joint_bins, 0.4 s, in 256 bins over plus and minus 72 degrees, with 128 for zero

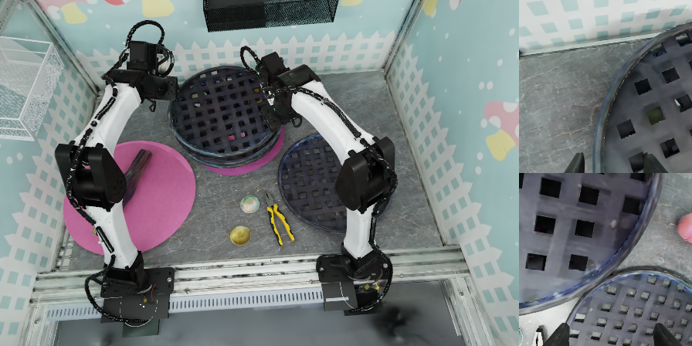R joints 28 109 108 -70 10 1, 396 -131 194, 36 -2 -93, 38 -91 16, 63. L joints -11 118 111 -44 -1 0, 538 205 192, 62 -10 -78, -17 -99 0, 43. Camera -139 -50 899, 46 -1 -89, -6 -100 -2

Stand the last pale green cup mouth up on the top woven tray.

148 118 102 132 123 97 218 128 128 128 128 128 128 120
